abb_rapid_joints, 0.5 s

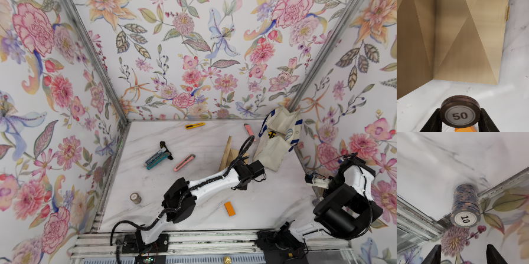R joints -51 91 70 -67 11 -103, 157 -542 108, -12 -16 -98, 80 -61 0, 49. L joints -66 127 117 -68 -16 -46, 241 -108 104, 32 -5 -95, -29 -96 -4, 38. Camera -89 79 899, 63 -2 -77, -2 -100 1
T_ROB_R: MoveAbsJ [-51.1,91.2,70.0,-66.8,11.4,-103.3], vmax, fine, tool0;
T_ROB_R: g_MoveTo 49.0;
T_ROB_L: MoveAbsJ [-65.6,127.5,116.6,-68.5,-16.1,-46.4], vmax, fine, tool0;
T_ROB_L: g_MoveTo 38.4;

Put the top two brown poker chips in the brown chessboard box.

T_ROB_R: g_MoveTo 49.1;
T_ROB_L: MoveAbsJ [-62.6,133.0,121.2,-63.9,-15.1,-39.9], vmax, fine, tool0;
T_ROB_L: g_MoveTo 27.5;
